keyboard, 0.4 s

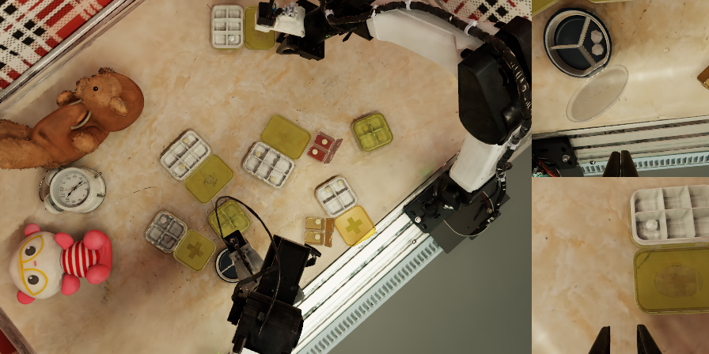R 33 803 342, -60 80 -1, 4 4 100, 22. L 3 743 -135, 1 100 -1, 85 0 53, 0. Camera 862, 0 100 9, 100 0 0

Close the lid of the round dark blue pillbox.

-
